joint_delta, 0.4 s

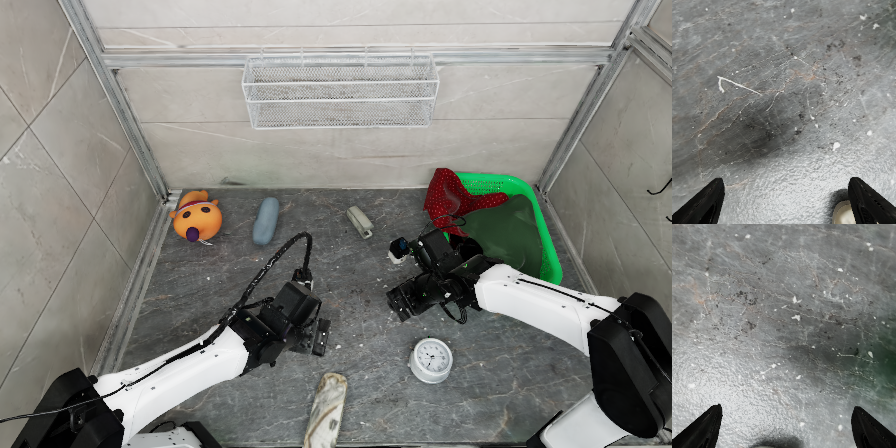R joints 33 92 57 -27 0 0, 323 -99 101, 40 25 -88, 54 -84 0, 91. L joints -41 70 38 -27 -12 -22, 247 136 101, 50 -17 -85, -28 -96 3, 88. Camera -118 61 860, 65 0 -76, -1 -100 -1

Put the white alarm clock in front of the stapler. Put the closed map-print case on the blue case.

R533264329402498500501 L129432467305336102499
